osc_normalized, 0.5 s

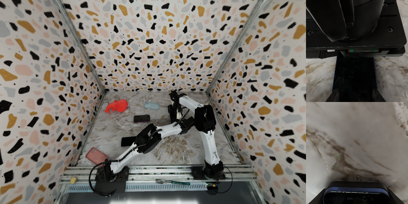R 471 -150 15, 15 -1 -99, 1 -100 1, 74. L 382 -155 51, 81 3 -58, 1 -100 -3, 44. Camera -54 61 794, 64 -2 -77, -1 -100 1

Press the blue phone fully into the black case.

[0.000, 0.000, -0.003, 0.000, 0.000, 0.000, -0.20, 0.016, 0.001, -0.224, 0.006, 0.013, -0.003, 0.10]
